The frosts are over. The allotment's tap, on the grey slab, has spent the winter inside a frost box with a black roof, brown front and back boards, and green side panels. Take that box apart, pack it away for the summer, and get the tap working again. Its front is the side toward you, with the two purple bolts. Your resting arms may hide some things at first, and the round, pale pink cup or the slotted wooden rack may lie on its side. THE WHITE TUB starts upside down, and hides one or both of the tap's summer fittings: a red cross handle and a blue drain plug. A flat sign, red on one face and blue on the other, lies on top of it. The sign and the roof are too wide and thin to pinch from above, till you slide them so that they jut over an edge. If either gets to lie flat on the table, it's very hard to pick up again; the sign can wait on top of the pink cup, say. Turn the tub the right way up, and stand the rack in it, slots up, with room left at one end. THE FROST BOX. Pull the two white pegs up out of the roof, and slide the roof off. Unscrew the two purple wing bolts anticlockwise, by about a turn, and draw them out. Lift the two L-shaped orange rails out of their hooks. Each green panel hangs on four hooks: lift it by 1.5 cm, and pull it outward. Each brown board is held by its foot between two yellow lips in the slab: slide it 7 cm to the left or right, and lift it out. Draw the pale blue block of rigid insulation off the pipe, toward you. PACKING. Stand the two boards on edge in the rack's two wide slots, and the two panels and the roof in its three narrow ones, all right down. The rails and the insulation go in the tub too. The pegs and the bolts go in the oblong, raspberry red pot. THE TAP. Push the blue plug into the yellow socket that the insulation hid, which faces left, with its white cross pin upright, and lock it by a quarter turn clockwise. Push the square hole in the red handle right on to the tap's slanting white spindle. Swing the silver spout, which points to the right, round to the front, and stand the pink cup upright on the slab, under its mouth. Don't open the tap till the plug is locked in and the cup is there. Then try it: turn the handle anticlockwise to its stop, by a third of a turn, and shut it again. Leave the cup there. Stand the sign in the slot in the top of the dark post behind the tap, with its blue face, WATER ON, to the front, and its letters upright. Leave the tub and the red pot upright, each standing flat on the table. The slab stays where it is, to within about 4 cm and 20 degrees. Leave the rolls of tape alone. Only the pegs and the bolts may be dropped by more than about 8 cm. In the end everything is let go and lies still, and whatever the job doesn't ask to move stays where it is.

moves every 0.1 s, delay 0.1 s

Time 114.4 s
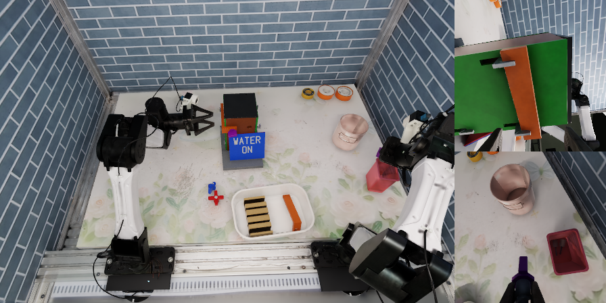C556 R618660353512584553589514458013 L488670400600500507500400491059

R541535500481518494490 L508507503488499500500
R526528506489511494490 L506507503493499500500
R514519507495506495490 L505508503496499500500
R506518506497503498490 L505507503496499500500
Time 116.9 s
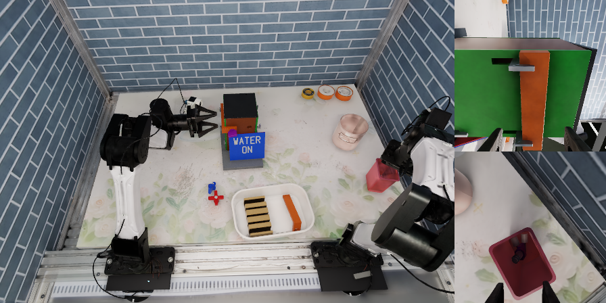C556 R627673354526591531579498439034 L490672401600500508500400501059

R444487497512518487500
R435493495517519487500
R434496496525520490505
R436495500532520493505
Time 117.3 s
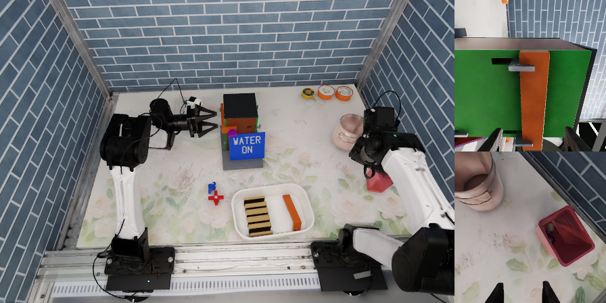C556 R600670357538582543577497437036 L490672401600500508500400501059

R434493503540519500505
R430490508547517506500
R422490511550513516500
R417490512552508525500
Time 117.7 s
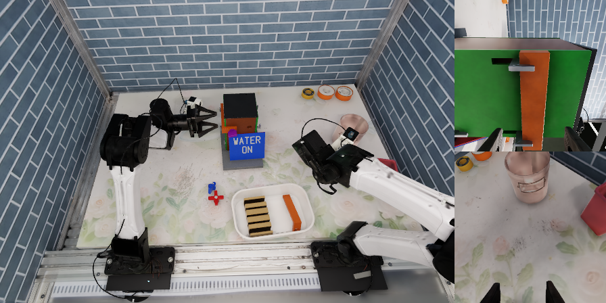C556 R569671357536563568577521439040 L490672401600500508500400501059

R420488514549506534500
R423486515544503539500
R434483519537503541505
R441482521531501540505
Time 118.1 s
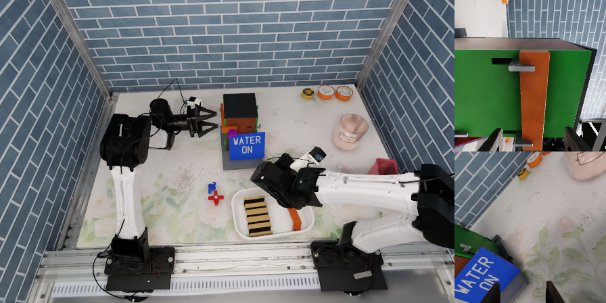C556 R545673359519544588567560456042 L490672401600500508500400501059

R447481523526500539500
R449481524523498538500
R450482527522498536500
R451483529521497535500
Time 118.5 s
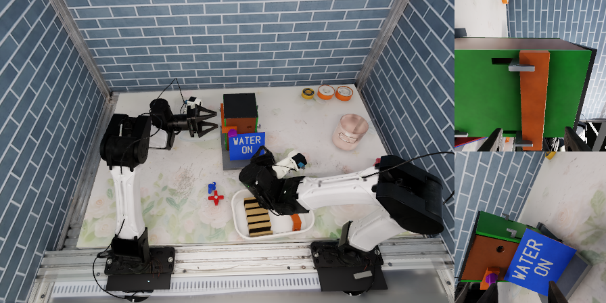C556 R526671366504527596539588474045 L490672401600500508500400501059

R453489530519497531505
R452490531518496529500
R460487528516497525500
R469487523513497520500
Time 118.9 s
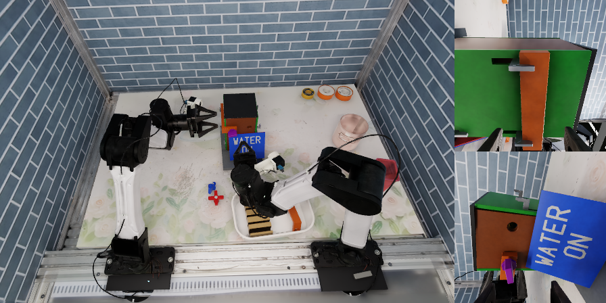C556 R510675373495513599515598488049 L490672401600500508500400501059

R481487516510498514500
R487490513507498509500
R493493509505499505500
R497496507503500502500
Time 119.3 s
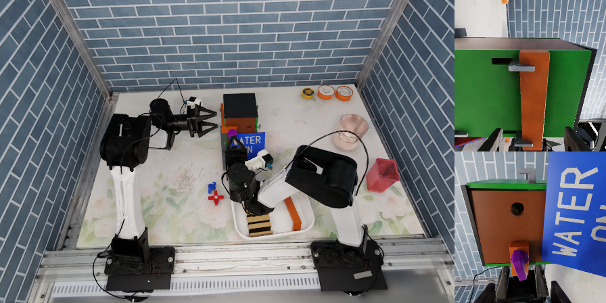C556 R503673378492503600499600497049 L490672401600500508500400501059

R499498505
R500499504
R501501504
R501501504
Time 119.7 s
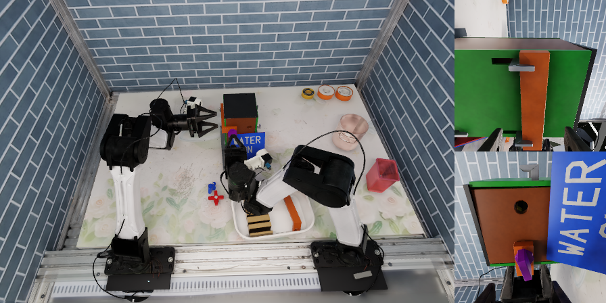C556 R503672378492501600497600499049 L490672401600500508500400501059

R501502504
R500501503
hold
hold
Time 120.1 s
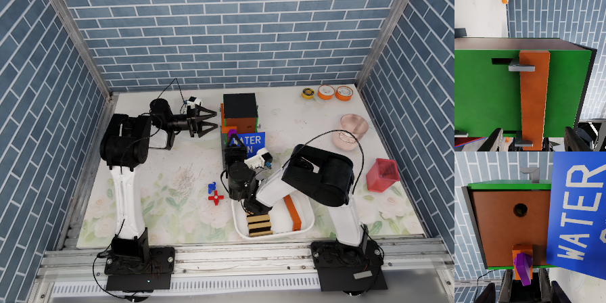C556 R503673379493501600499600499049 L490672401600500508500400501059

hold
hold
R498500509500499499500 L507501501
R497500518 L514501502
R497500521 L518501502
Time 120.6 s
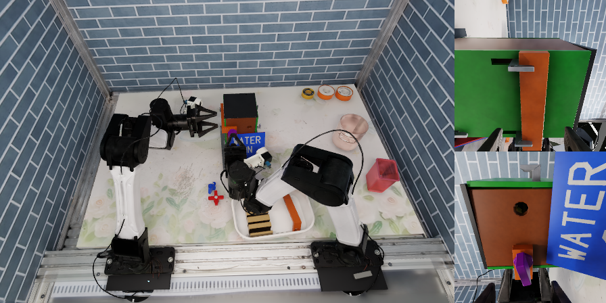C556 R503672381492500600498600500049 L491671402600500508500400501059

R498501519 L519502500
R498503509 L512503500
R498504503498499498500 L505503501
R498505500 L501503502
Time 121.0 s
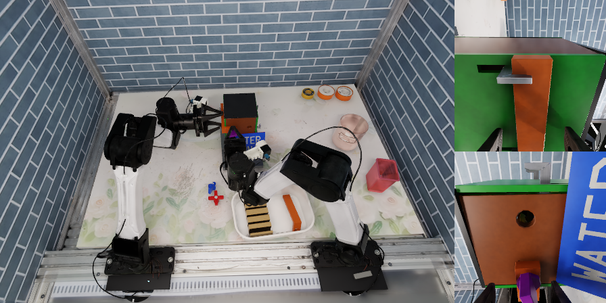C556 R502671386492500600498600500049 L495671401600500507500400501059

R498504500 L501503502
R499503500 L501502501
R499503499 L501502501
R499503499
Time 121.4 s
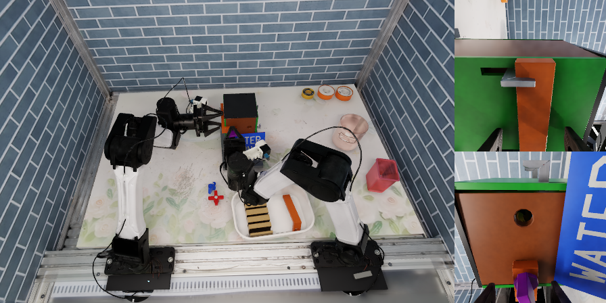C556 R502672386492501600499600499049 L495672402600500508500400501059

R500502499
hold
hold
hold
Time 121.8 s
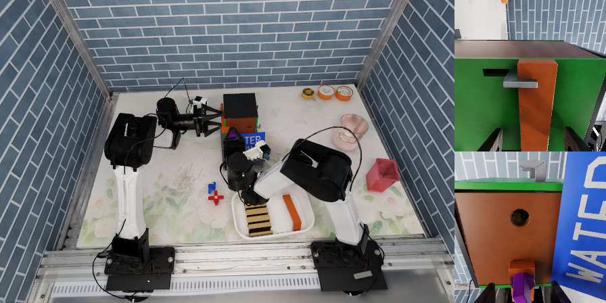C556 R502673386492502600500600498049 L495672402600500508500400501059

hold
hold
hold
R500500500500500500460 L500500500501501500460
R500500500500500500460 L500500500501501500460
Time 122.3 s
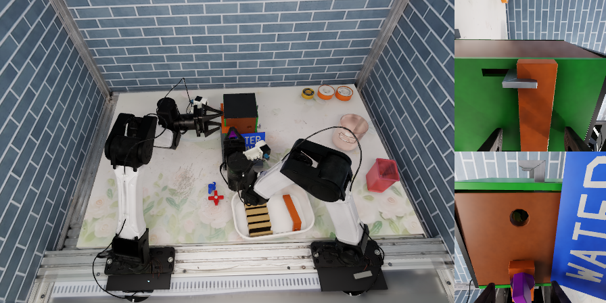C556 R502673386492502600500600498029 L495672402600500508500400501040

R500500500500500500471 L500500499500501500461
R500500500500500500491 L499502499499500501478
R500500500500500500493 L499501499499500500479
R500500500500500500493 L499501499499500500479
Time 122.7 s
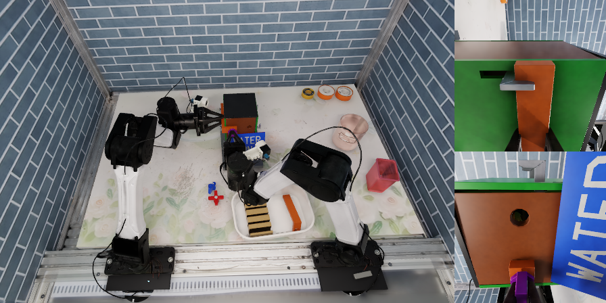C556 R502672386492501600499600498008 L496672402600500508500400500023

R500500500500500500493
R500500500501500486493
R500500500502501472493
R500500499503501454493
R501500499503501442493
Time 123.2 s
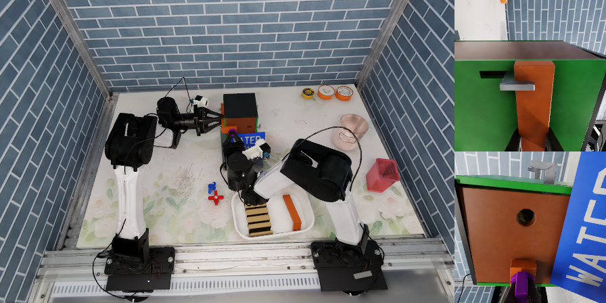C556 R502673386492502600518598500008 L496672402600500508500400500023

R501500500504501433493
R501500500504501427493
R501500499504501424493
R500500499504501422493
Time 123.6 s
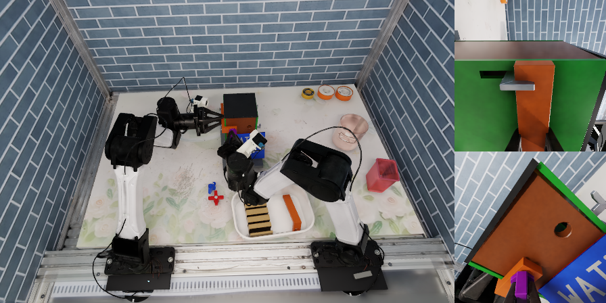C556 R503673386493502600568573504008 L496672402600500508500400500023

R501500499504501422493
R501500499504501421493
R501499499504500421493
R501500499504500421493
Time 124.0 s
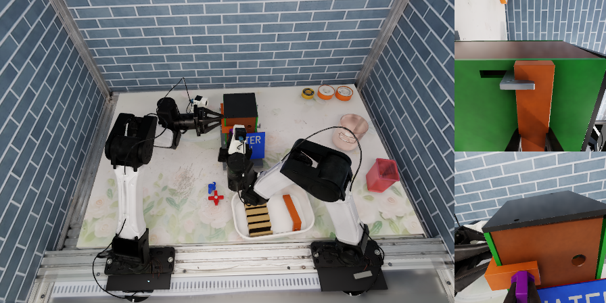C556 R503673386494501600600498506008 L495672402600500508500400500023

R501500499504500421493
R501500498504500421493
R500500498504500421493
R500499498504500421493
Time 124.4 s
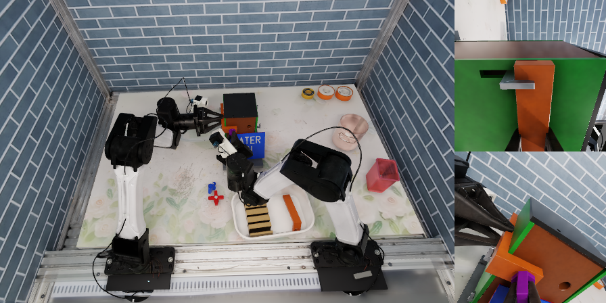C556 R503672386494501600572431505008 L495672402600500508500400500023

R500500499504500422493
R501500499504500423493
R500500499504500430493
R500500498503499436493
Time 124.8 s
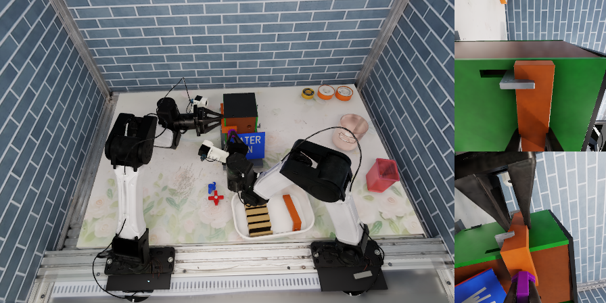C556 R503672386494500600507400501008 L495672402600500508500400500023

R500500498503499449493
R500500499502499459493
R500500499501499471493
R500500499501499480493
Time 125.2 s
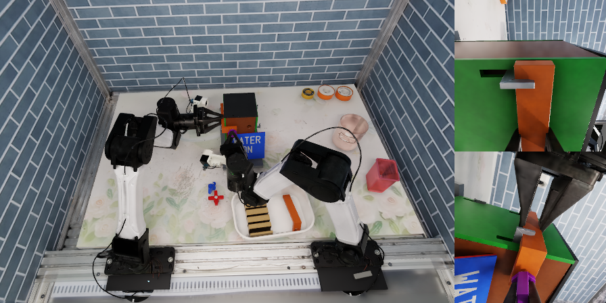C556 R503672386494500600464407498008 L495672402600500508500400500023

R500500498501499487493
R500500499500499492493
R500500499500499496493
hold
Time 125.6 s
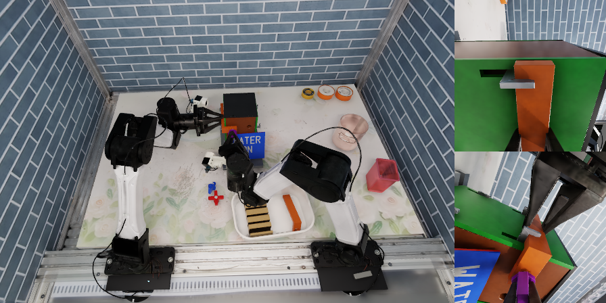C556 R503671386494500600455411497008 L495672402600500508500400500023

hold
R500500499500499499539
R500500499500499499539
R500500499500499500526
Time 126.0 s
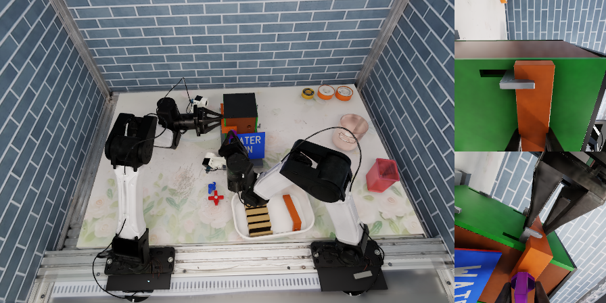C556 R503672385493501600453412497045 L495672402600500508500400500023

R500497500
R500496500
R501496500
R501496500500501517500
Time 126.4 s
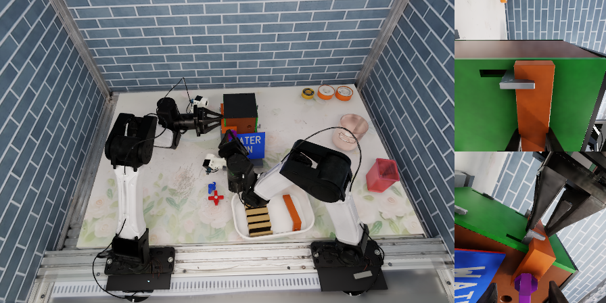C556 R503673385492501600452412497046 L495672402600500508500400500023

R501497500499501531500
R501497500498501550500
R501496500498501563500
R501496500497500574500
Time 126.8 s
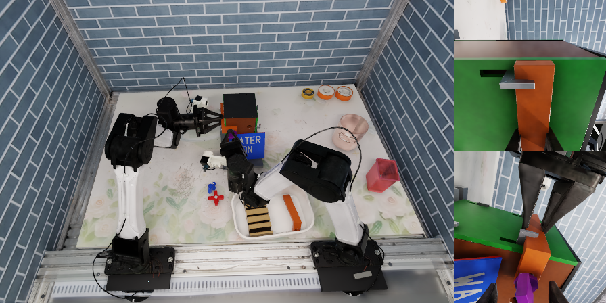C556 R503673385492501600478402499046 L495672402600500508500400500023

R501496500497500581500
R501496500496500585500
R501496500496500587500
R501497500496501588500
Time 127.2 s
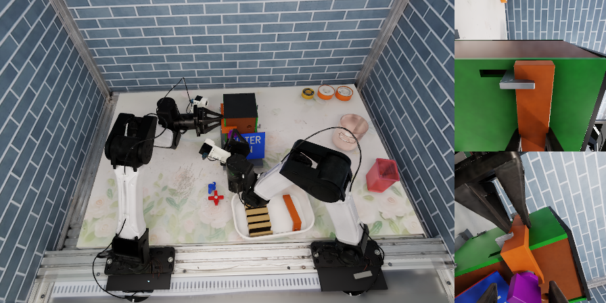C556 R503673385493501600548413505046 L495672402600500508500400500023

R501497500496501588500
R501496500496501589500
R501496501496500589500
R501497500496500588500
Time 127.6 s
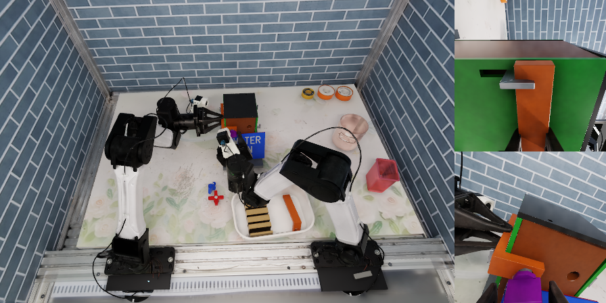C556 R503673385493502600597476507046 L495672402600500508500400500023

R501497500496500586500
R501496500497501580500
R501496500497501573500
R501496500498501559500
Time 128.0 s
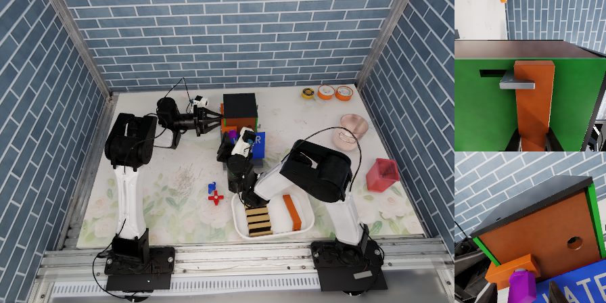C556 R503674385492502600581559505046 L495672402600500508500400500023

R501497500498500547500
R501496501499500534500
R501497501500501524500
R501496500500501515500
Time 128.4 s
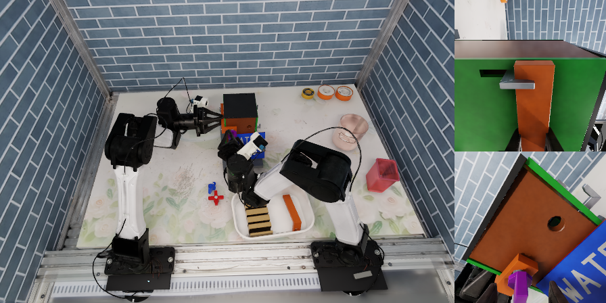C556 R502674385492502600554584502046 L495672402600500508500400500023

R500497500500501509500
R501497500500501505500
R501497500501501503500
R501497501
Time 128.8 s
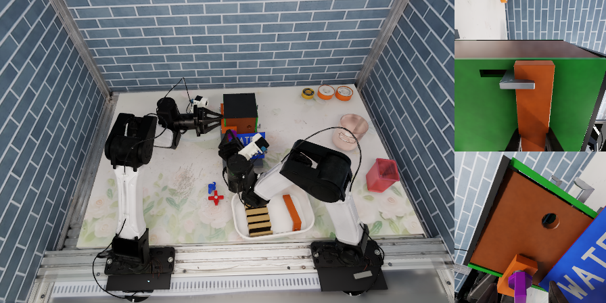C556 R502673385492502600548588502046 L495672402600500508500400500023

R500497500
R500498500
hold
hold
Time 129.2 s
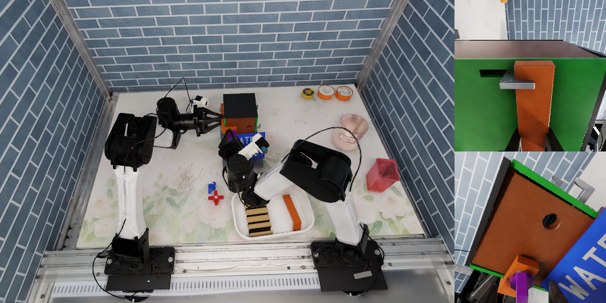C556 R502673385492501600547588502046 L495672402600500508500400500023

hold
hold
hold
R500500501500500500460
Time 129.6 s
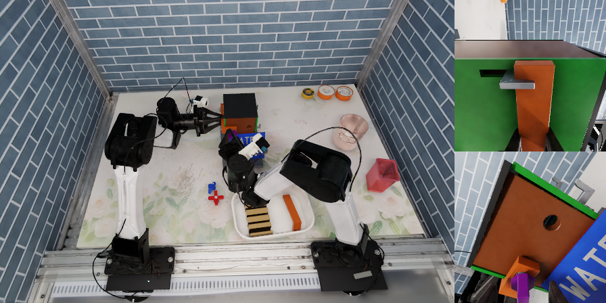C556 R503673385493501600547588502046 L495672402600500508500400500023

R499500501500500500460
R499500500500500500476
R499500500500500500492
R500501500500500500493
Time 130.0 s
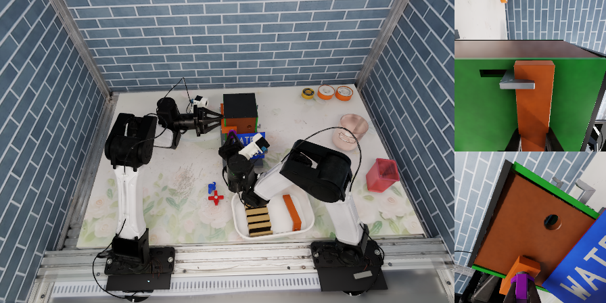C556 R502673385492501600547588503008 L495672402600500508500400500023

R500501501500500500493
R500500500500500485493
R500500500501500469493
R499500500502500450493
R500500500503500436493
R499500499503500427493
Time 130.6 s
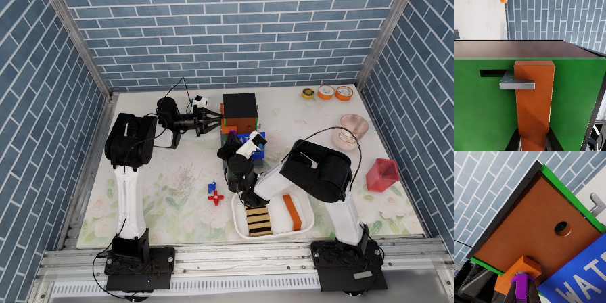C556 R503673385493501600574567505008 L495672402600500508500400500023

R499500499503500420493
R499500499504500417493
R500500499504501416493
R500500499504500414493
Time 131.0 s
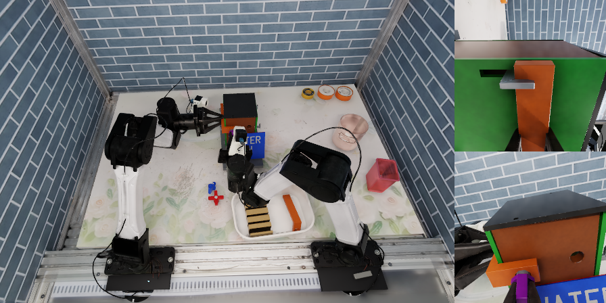C556 R503673385493501600600498507008 L495672402600500508500400500023

R500500499504500415493
R500500499504500415493
R499500498504500415493
R499500498503500416493
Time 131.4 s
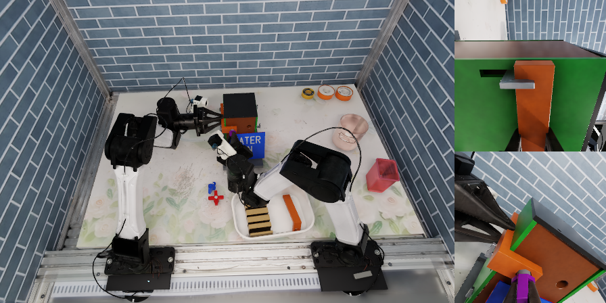C556 R503672385494500600567426504008 L495672402600500508500400500023

R499500498503500417493
R500500499503500422493
R500500499503500427493
R500500498502499441493
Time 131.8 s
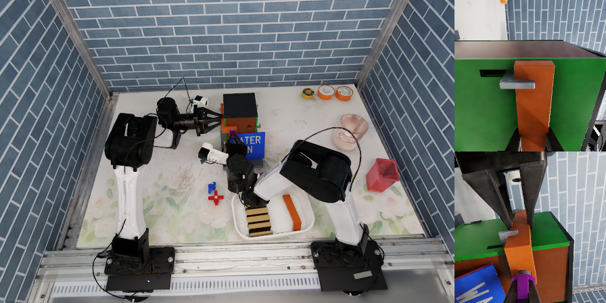C556 R503672385494500600497400500008 L495672402600500508500400500023

R500500498502499453493
R500501498501499467493
R500501498501499476493
R500501498500499485493
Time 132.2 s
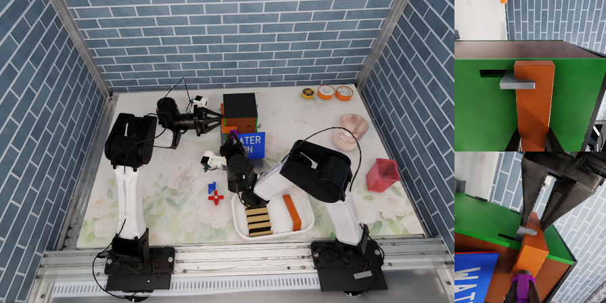C556 R503672385494500600460408497008 L495672402600500508500400500023

R500501498500499492493
R500501498500499496493
hold
hold
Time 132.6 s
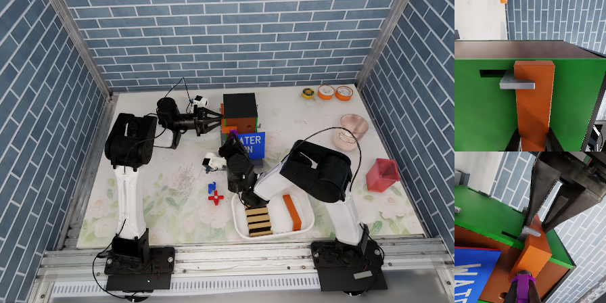C556 R503672385494500600455411497008 L495672402600500508500400500023

hold
hold
hold
hold
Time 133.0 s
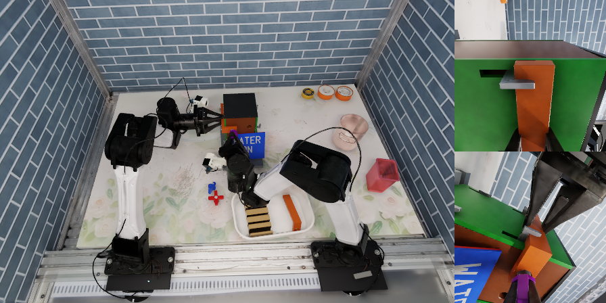C556 R503672385493499600454411496008 L495672402600500508500400500023

hold
hold
hold
R500500496
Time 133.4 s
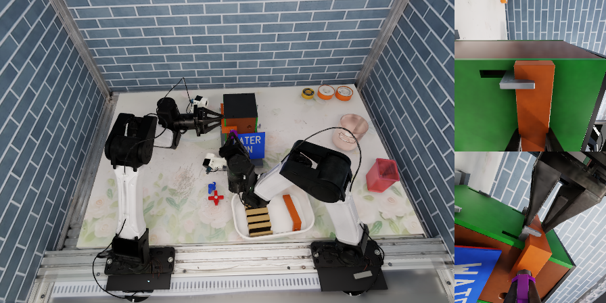C556 R503672385493499600454411496008 L495672402600500508500400500023

R501500493
R500500491
R500501491
R500500494
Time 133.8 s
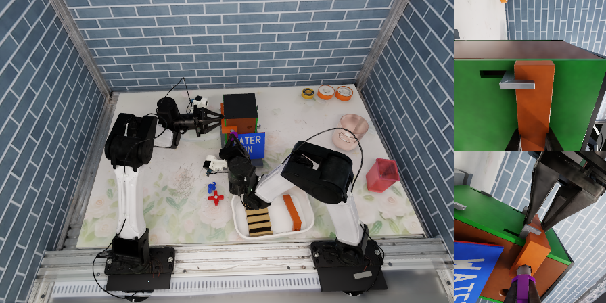C556 R503672383492500600454411496008 L495672402600500508500400500023

R500500497
hold
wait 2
R500500499499500514493
R500500498498500528493
